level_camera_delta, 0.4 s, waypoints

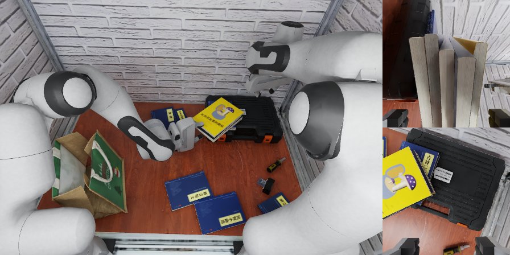R 322 589 673, -1 100 0, 94 0 34, 53. L 62 767 604, 91 0 42, 0 -100 -1, 78. Camera 891, 2 78 63, 100 -3 0

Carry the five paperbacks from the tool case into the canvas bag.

R500500500500500500502 L513500514500500499499
